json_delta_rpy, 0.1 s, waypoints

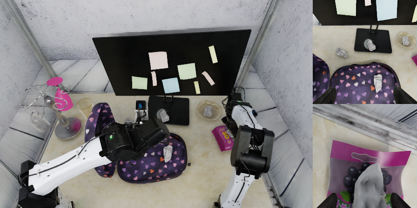R 386 -450 79, 14 -33 -93, -94 -35 -1, 70. L 259 -16 318, 80 -10 -60, -7 -100 6, 77. Camera -119 -67 888, 65 1 -76, -1 -100 -3

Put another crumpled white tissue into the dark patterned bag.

{"right": {"position": {"x": -4.1, "y": -2.0, "z": -5.0}, "rotation": {"roll": -0.1, "pitch": 0.4, "yaw": -0.8}, "grip": 0.73}, "left": {"position": {"x": -9.7, "y": 60.7, "z": 75.3}, "rotation": {"roll": -0.4, "pitch": -4.0, "yaw": 3.6}, "grip": 0.89}}
